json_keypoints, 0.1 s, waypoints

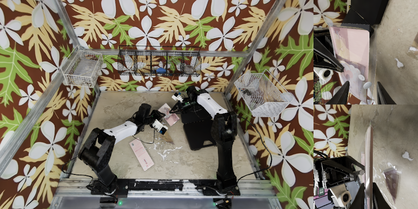R 410 -45 160, -15 85 -50, 25 -45 -85, 13. L 377 15 146, 48 -72 -51, -28 43 -86, 44. Camera -103 56 882, 63 0 -78, 1 -100 1
{"right": {"points": [428.5, -147.7, 219.7, 406.0, -37.8, 174.0, 414.4, -52.8, 145.8]}, "left": {"points": [320.3, 101.4, 207.4, 368.7, 28.8, 119.1, 386.2, 1.7, 173.8]}}

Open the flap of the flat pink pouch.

{"right": {"points": [428.4, -146.4, 220.1, 407.7, -39.4, 168.9, 413.2, -48.7, 151.3]}, "left": {"points": [324.2, 97.5, 192.1, 371.6, 25.1, 102.0, 390.5, -4.1, 162.2]}}
